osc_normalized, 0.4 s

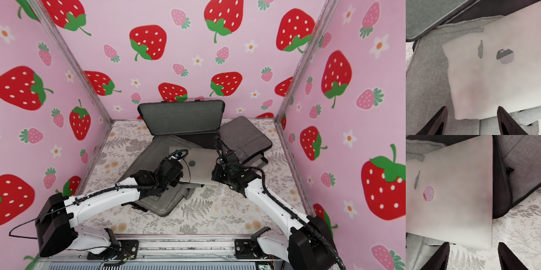R 281 -150 122, 50 30 -81, -11 -91 -40, 60. L 298 68 148, 71 -7 -70, -37 -88 -29, 59. Camera -92 -88 879, 63 1 -78, 0 -100 -2

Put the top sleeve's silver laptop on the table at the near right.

[-0.002, -0.004, -0.002, 0.003, -0.009, -0.004, -0.29, 0.059, 0.141, -0.013, -0.346, 0.219, 0.148, -0.29]
